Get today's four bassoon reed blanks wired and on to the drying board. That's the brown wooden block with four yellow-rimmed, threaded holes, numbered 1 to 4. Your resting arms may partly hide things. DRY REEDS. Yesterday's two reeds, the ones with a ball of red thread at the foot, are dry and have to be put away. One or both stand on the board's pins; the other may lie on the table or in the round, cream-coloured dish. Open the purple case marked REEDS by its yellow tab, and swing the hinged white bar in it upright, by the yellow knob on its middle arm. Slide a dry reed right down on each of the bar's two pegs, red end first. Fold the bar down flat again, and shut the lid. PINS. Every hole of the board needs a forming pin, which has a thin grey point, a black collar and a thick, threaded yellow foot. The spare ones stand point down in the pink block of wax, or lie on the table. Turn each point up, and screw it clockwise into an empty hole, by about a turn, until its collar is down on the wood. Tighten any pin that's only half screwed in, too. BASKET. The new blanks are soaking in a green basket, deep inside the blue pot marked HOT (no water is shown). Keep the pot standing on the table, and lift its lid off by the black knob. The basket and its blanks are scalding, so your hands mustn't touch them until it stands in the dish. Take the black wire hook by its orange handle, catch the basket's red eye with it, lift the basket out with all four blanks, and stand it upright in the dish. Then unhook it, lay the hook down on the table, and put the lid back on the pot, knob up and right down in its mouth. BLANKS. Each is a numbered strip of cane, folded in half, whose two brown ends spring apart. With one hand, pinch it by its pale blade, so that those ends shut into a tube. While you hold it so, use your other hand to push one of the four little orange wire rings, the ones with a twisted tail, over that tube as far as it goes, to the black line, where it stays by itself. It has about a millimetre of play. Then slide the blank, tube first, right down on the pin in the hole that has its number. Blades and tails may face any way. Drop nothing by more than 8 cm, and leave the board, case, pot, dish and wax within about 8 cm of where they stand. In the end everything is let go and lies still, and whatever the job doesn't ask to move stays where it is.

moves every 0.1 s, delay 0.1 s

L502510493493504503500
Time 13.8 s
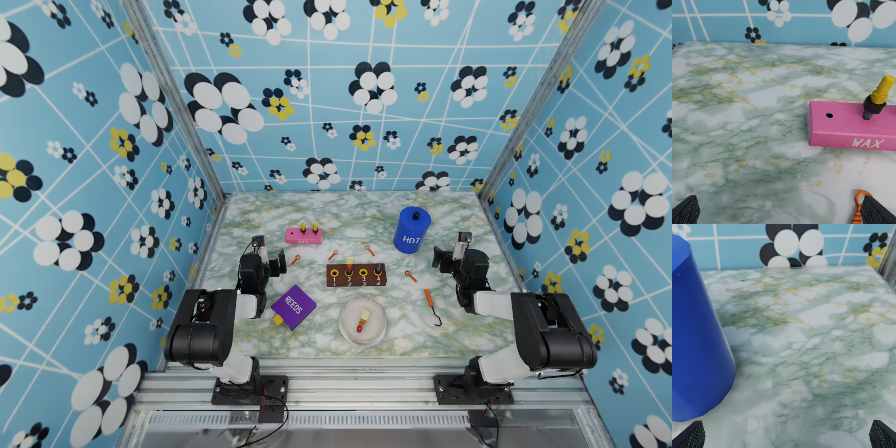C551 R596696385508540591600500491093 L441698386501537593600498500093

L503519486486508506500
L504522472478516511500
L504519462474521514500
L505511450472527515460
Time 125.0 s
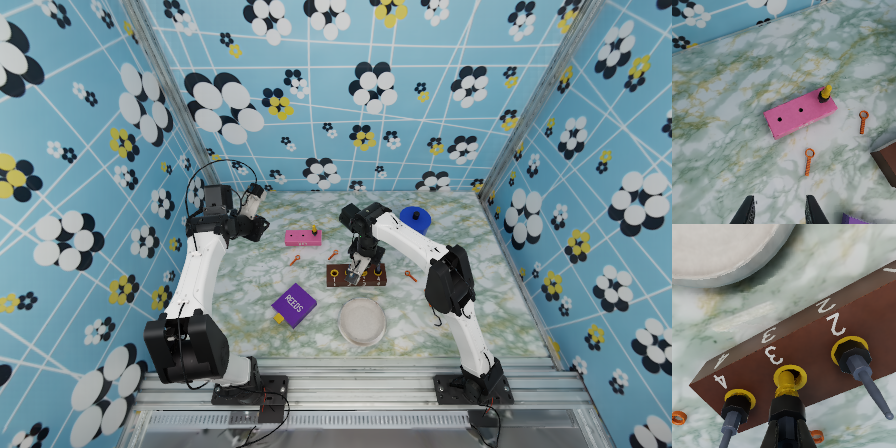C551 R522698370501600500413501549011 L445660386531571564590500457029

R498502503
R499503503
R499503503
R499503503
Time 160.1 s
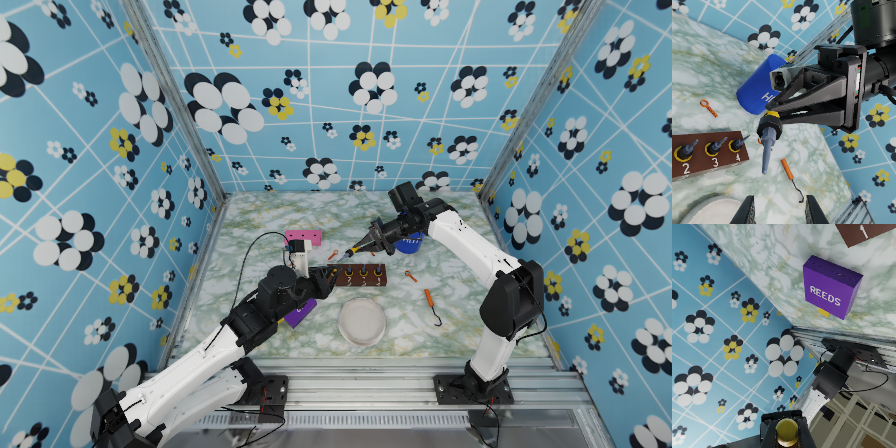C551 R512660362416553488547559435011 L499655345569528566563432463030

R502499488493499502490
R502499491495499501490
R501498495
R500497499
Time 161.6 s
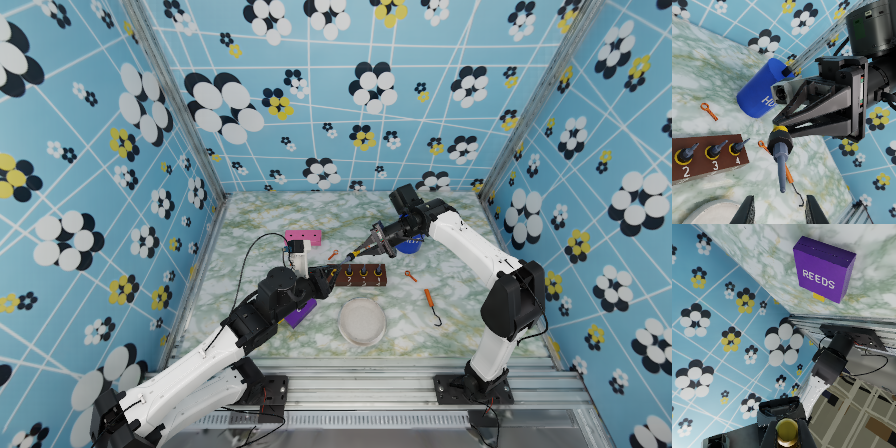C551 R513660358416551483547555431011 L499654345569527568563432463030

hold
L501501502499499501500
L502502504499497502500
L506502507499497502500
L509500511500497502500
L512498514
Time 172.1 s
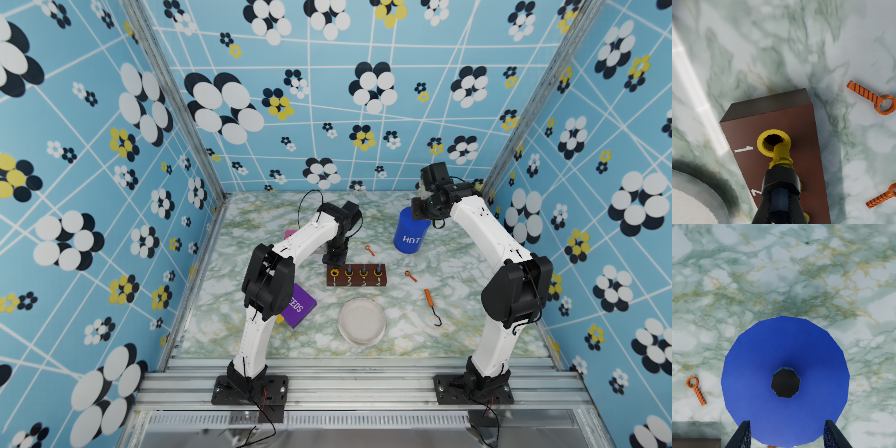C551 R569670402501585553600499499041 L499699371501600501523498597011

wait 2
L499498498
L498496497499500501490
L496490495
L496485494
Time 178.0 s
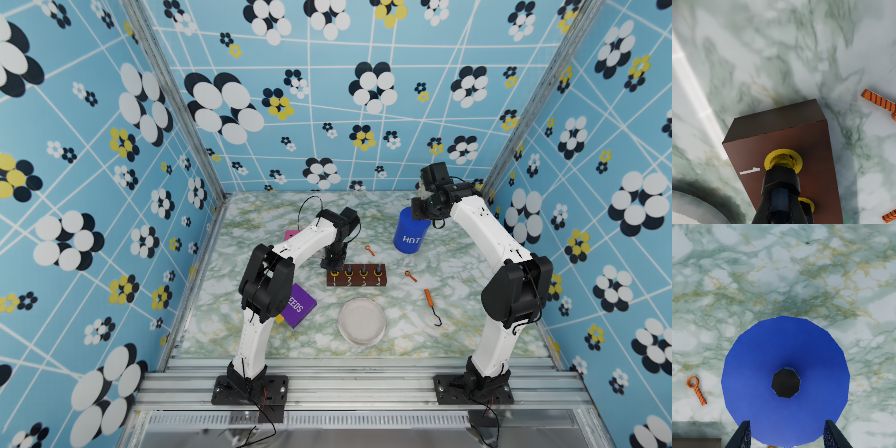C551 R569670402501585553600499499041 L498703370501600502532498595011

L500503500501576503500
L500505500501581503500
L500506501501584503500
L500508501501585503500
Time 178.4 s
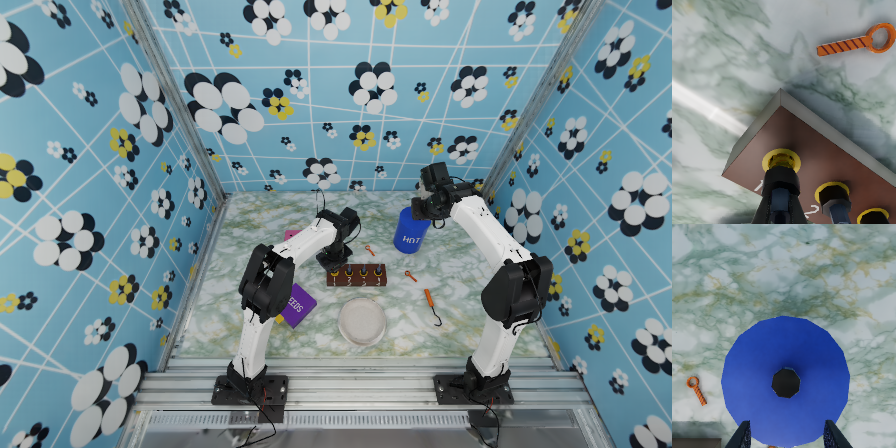C551 R569670402501585553600499499041 L498704370501600502585498552011

L501509501501586503500
L501508502501586503500
L501509502501587503500
L502510502501587502500
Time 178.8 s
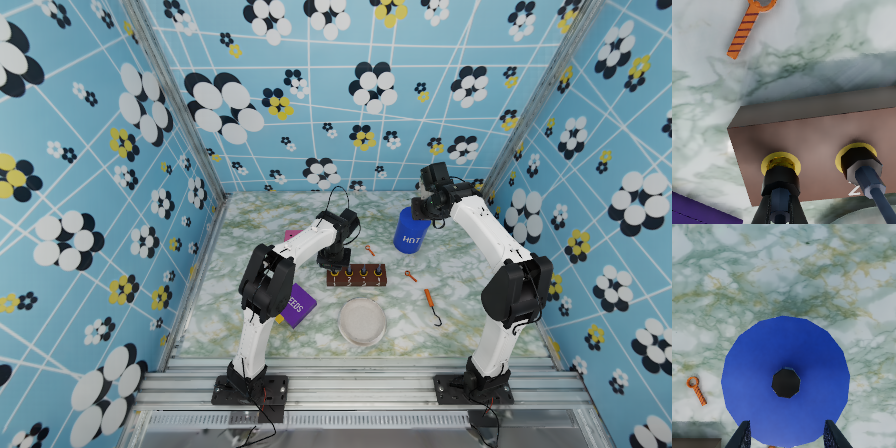C551 R569670402501585553600499499041 L497705370500600502597501474011

L503511502501587502500
L503511501500586502500
L503511500500586502500
L503511500499586502500
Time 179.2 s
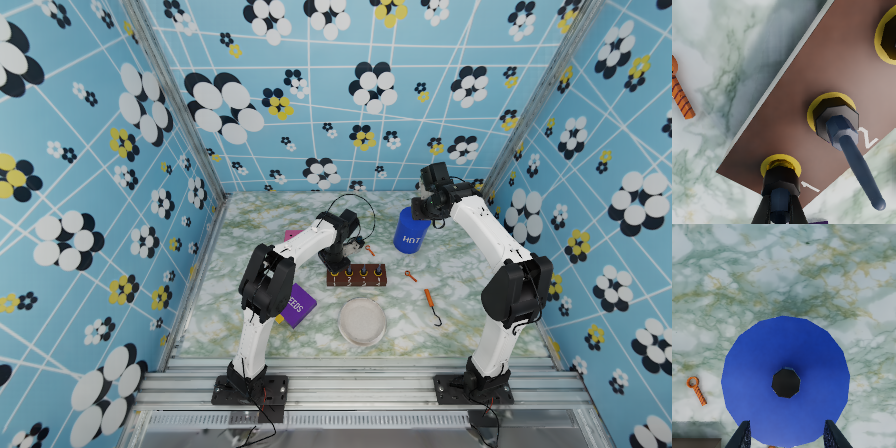C551 R569670402501585553600499499041 L496705371499600503547503412011

L503511500499587502500
L503511499499587502500
L504511499499587502500
L504512499499577502500
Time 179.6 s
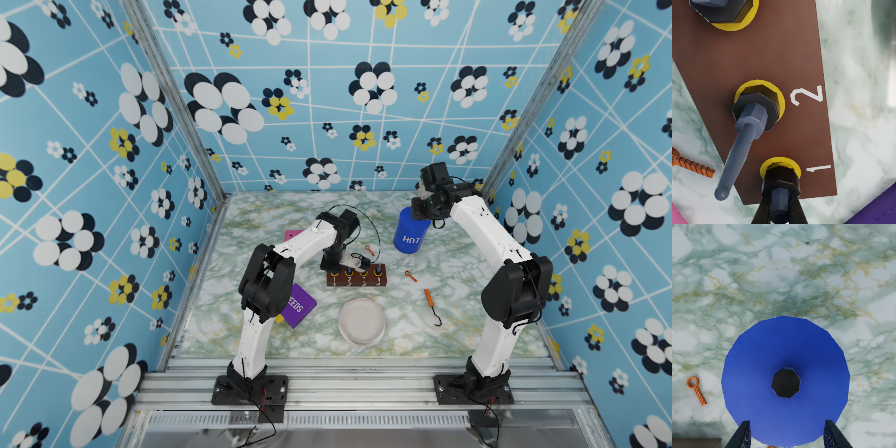C551 R569670402501585553600499499041 L497706371499600504467504406011

L500500500500500500500
L500500500500500500500
L500500500500494500500
hold
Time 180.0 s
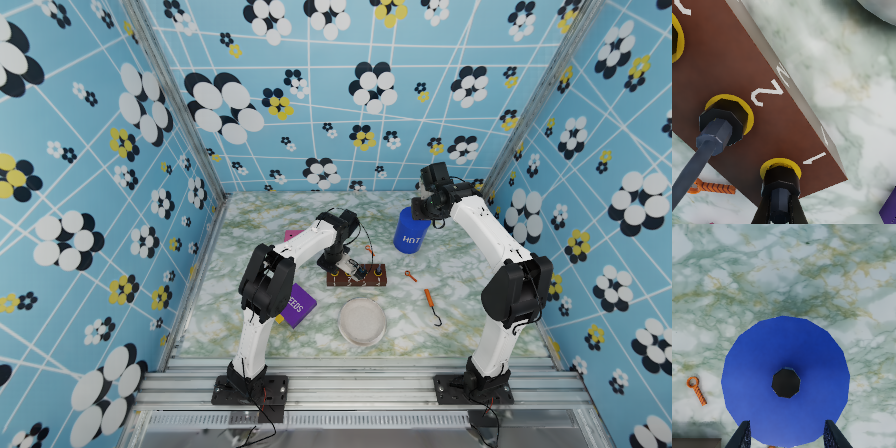C551 R569670402501585553600499499041 L497706372499600505443504418011

hold
L501501500500501499517
L501500500500501499517
L502501499499501499511
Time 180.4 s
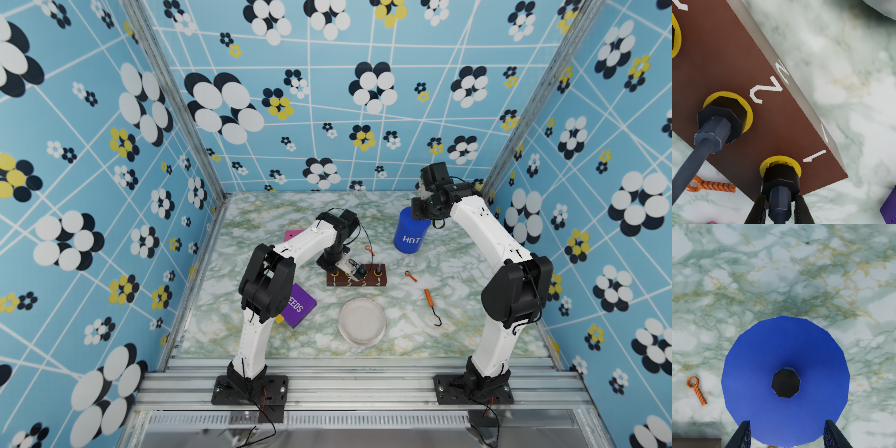C551 R569670402501585553600499499041 L497706372499600505442503418022

L502501499
L502501499
L502501499
L503500498500478498500
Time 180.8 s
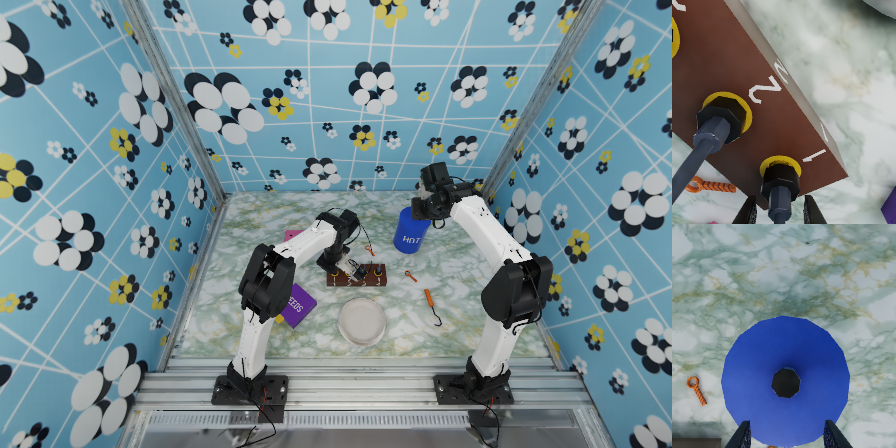C551 R569670402501585553600499499041 L497706372499600505442503419028

L503501498500455497500
L503501498500436496500
L502501499500426495500
L502501499500421495500
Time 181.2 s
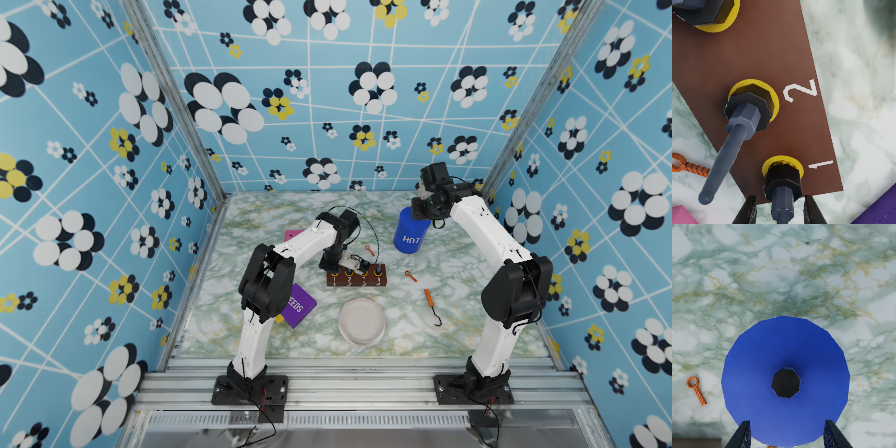C551 R569670402501585553600499499041 L496706372499600505476505403028

L502501499500419495500
L502501499500418495500
L502501499500417495500
L501501499500417495500
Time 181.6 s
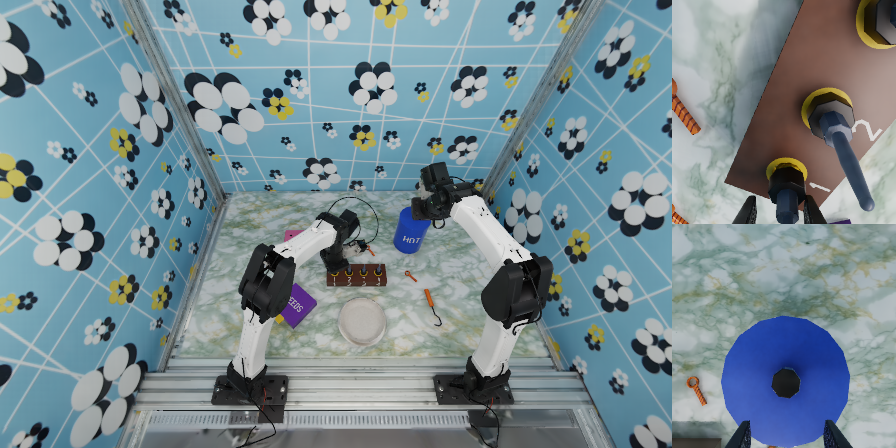C551 R569670402501585553600499499041 L496706371498600505549505413028

L501500500500416495500
L501500500500416495500
L501500500500416495500
L501500501501416496500
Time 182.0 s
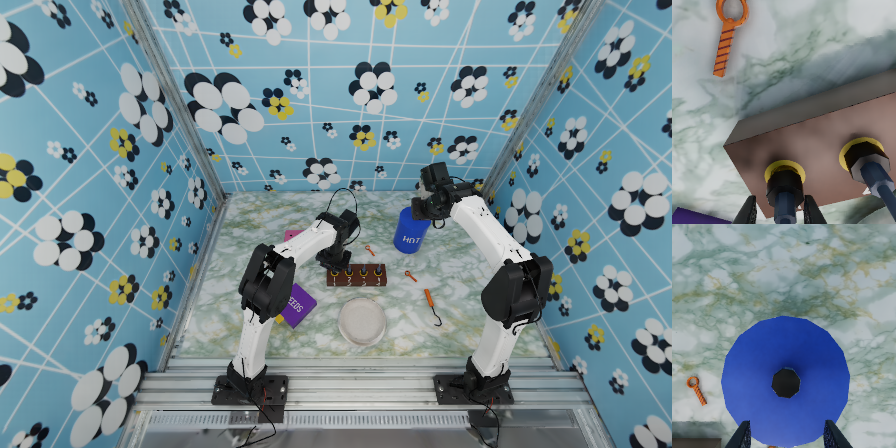C551 R569670402501585553600499499041 L497706371499600504596502473028

L500501501501416496500
L500501501501416496500
L499500501501416496500
L499500501501439498495
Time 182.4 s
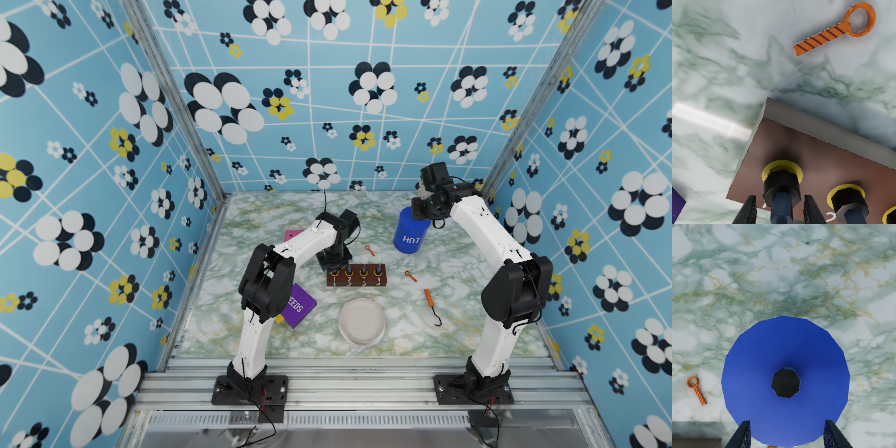C551 R569670402501585553600499499042 L497706370500600503587498549028

L499500501501462499495
L499500501501480500494
L499500501501489500494
L499500501501493501494
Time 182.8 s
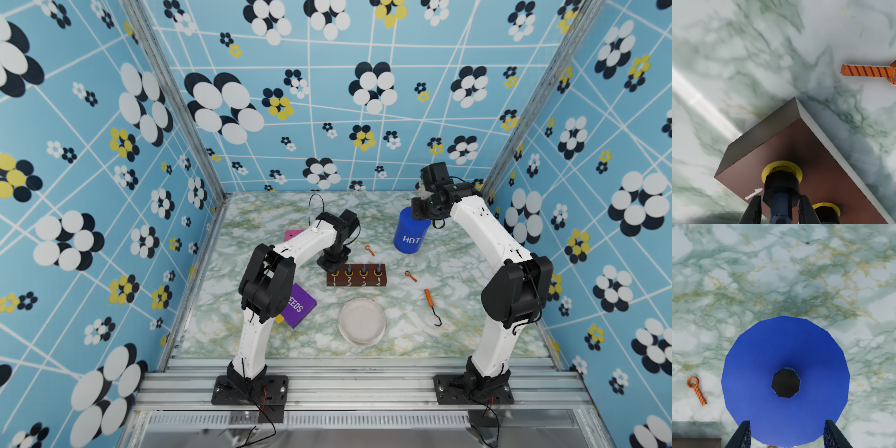C551 R569670402501585553600499499042 L497706370500600503562497578021

L499500501501496501494
L498500501501497501494
L499500501501499501494
L499500501501500501495
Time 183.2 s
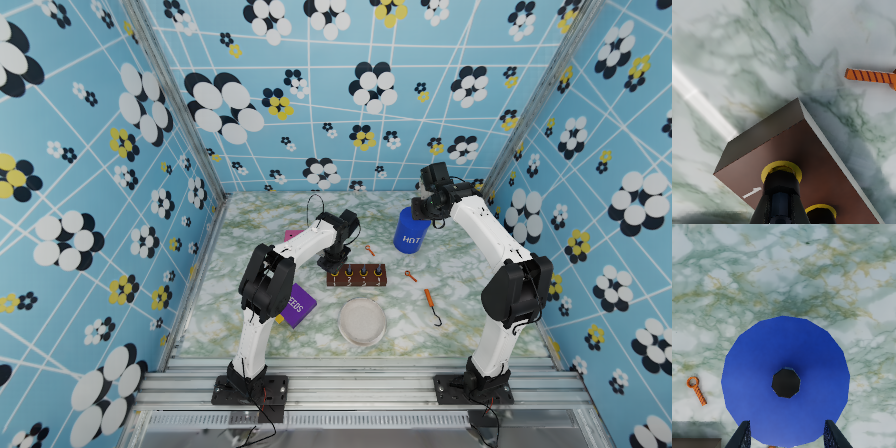C551 R569670402501585553600499499042 L498706370500600503558497582012

L498500501501501501495
L498500501500501501495
L499500501500501501495
L499500501500501501507
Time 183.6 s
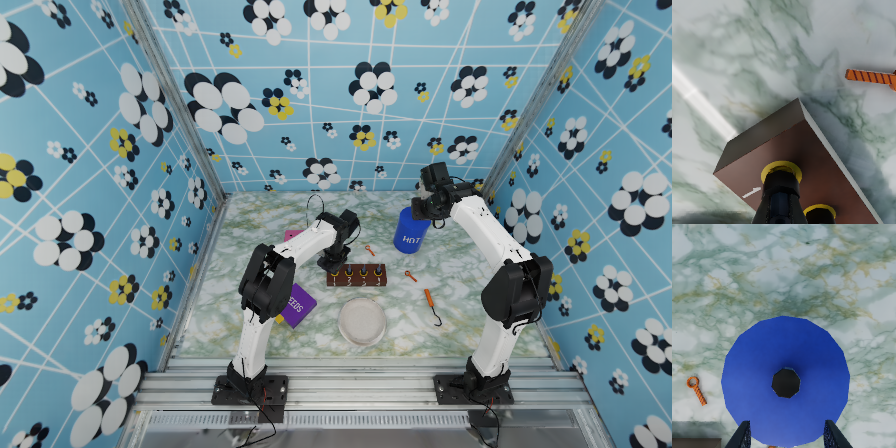C551 R569669402501585553600499499042 L498706370500600503557497582011

hold
hold
hold
hold
hold
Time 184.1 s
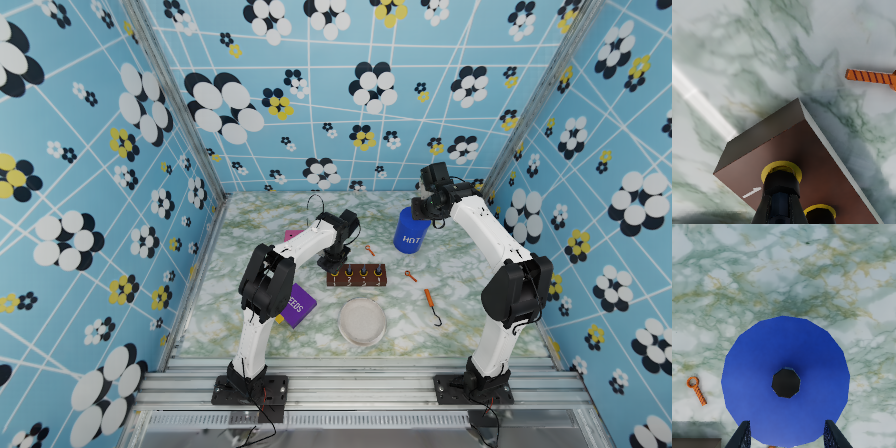C551 R569669402501585553600499499042 L497706370500600503558497582011

L499501501501524502500
L499503501500547503500
L499504501500566504500
L499506501500575504500
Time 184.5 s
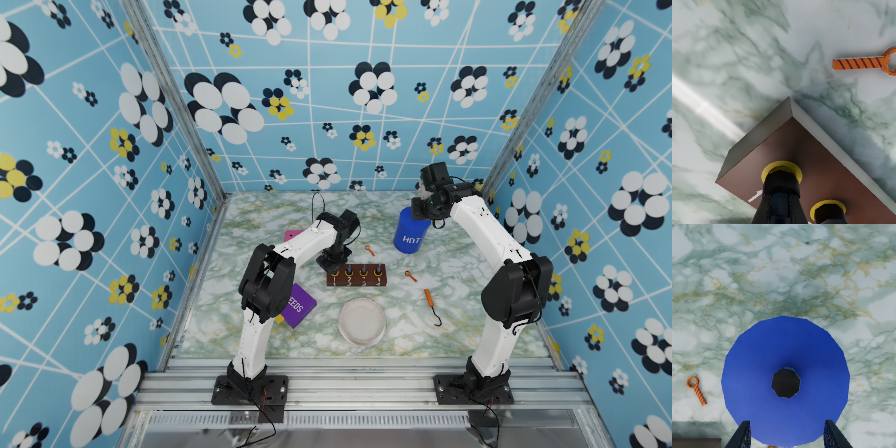C551 R569669402501585553600499499042 L497706370500600504576498565011

L499507501500569504500
L499509501500560503500
L499510501500552503500
L499512501500548503500
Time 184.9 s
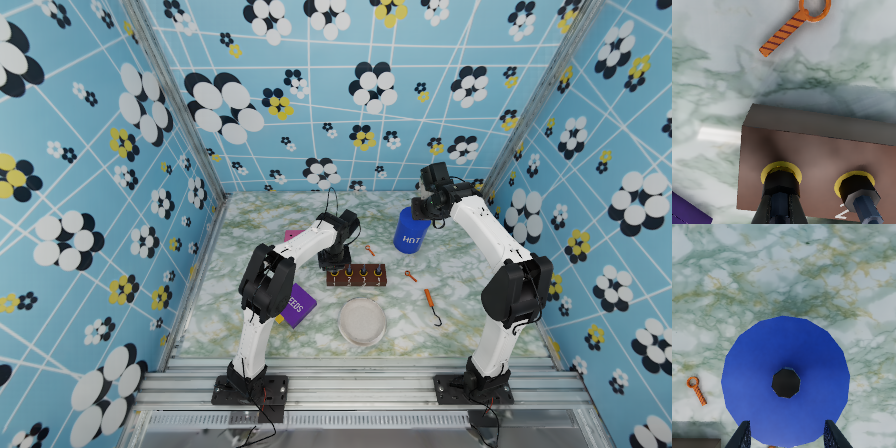C551 R569669402501585553600499499042 L497706370500600504600500507011

L499512501500546503500
L499512501500545503500
L499512500499545503500
L499512500499544503500
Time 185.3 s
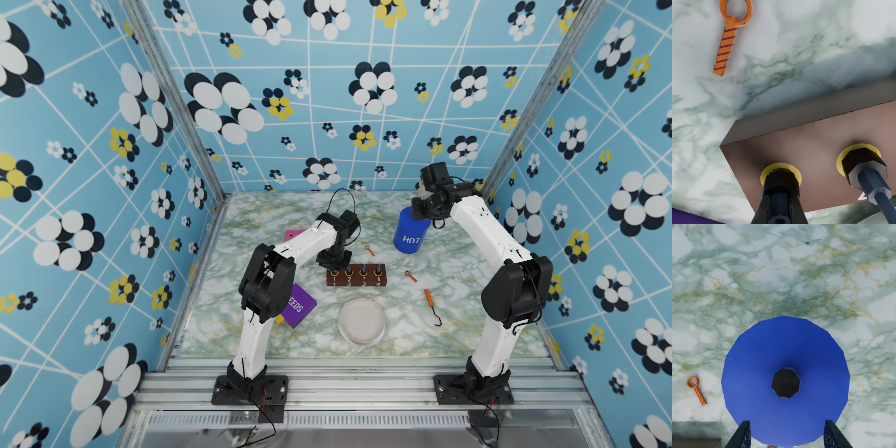C551 R569669402501585553600499499042 L497706371500600505593502464011

L498512500499544503500
L499512500499544503500
L499513500499544503500
L499513500499544503500
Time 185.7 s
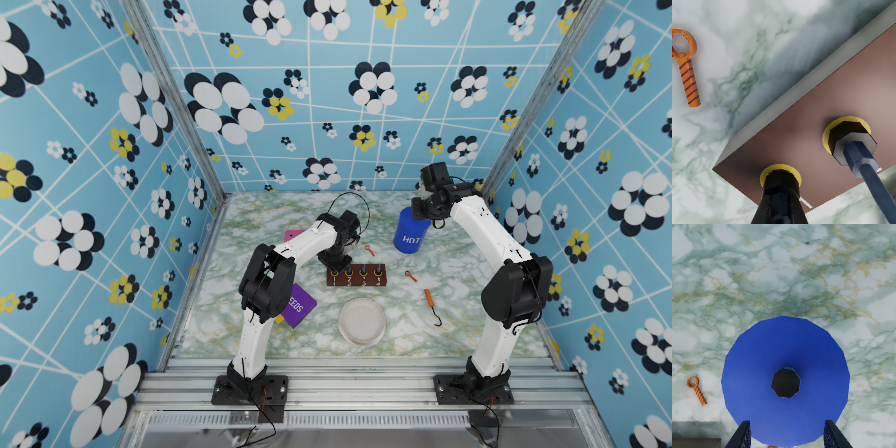C551 R569669402501585553600499499042 L497706371500600505570503429011

L498514500499543503500
L498514499499543503500
L499514499499544503500
L498514499499544503500
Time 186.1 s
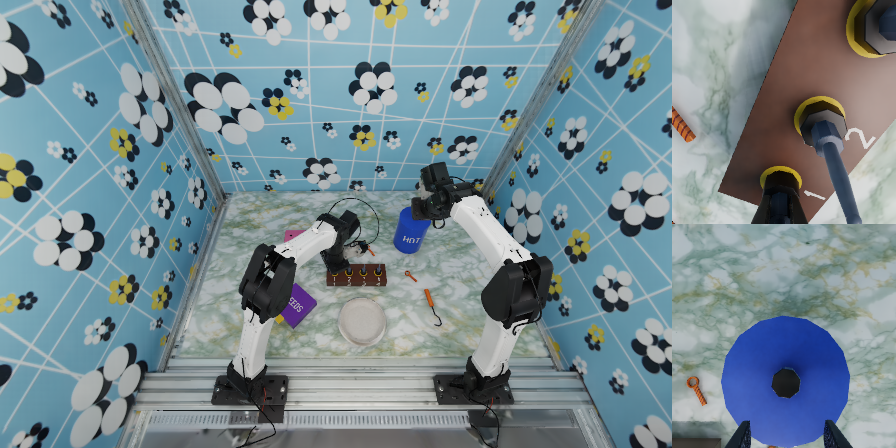C551 R569669402501585553600499499042 L497707371500600505535505406011

L498513499499544503500
L498513499499544503500
L500500500500500500500
L500500500500500500500
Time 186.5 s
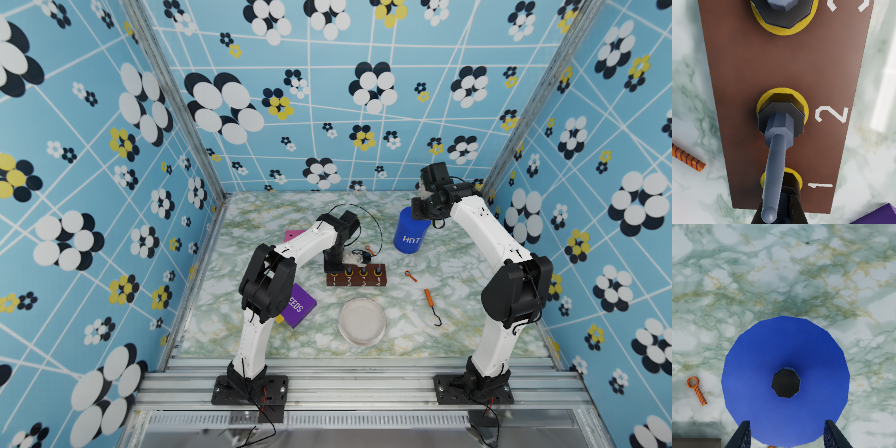C551 R569669402501585553600499499042 L498707371500600505498505400011

L500500501500496499500
hold
hold
L501500500500500499517
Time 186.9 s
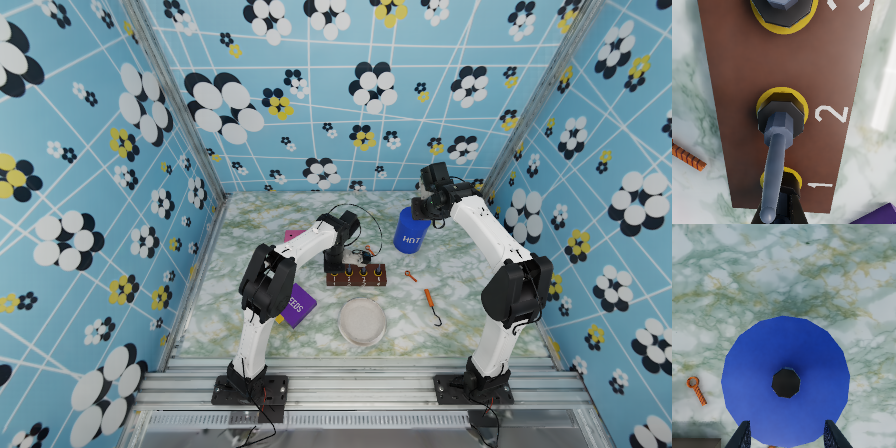C551 R569669402501585553600499499042 L497707371500600505499505400011

L501500500500500500517
L501497497499500499510
L501494494497500499500
L501484492496499498500
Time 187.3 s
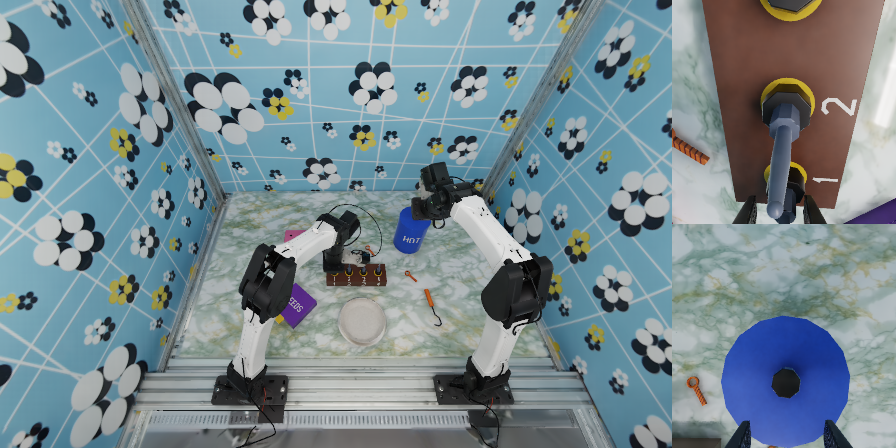C551 R569669402501585553600499499042 L496707372497600506499506400027

L502474492496499498500
L499462495497495493500
L495454496497491489500
L479450504497481483500
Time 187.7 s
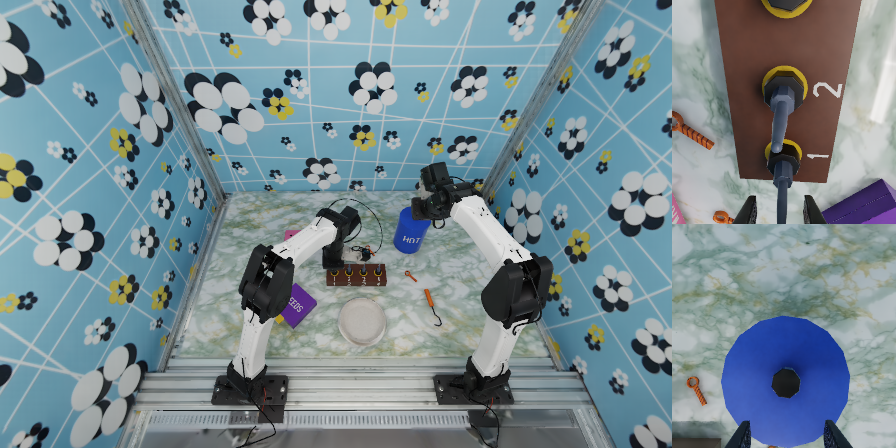C551 R569669402501585553600499499042 L495701372497600505500505400027

L466445513499473478500
L449447522502466475500
L440451527504462474500
L442460523505465476500
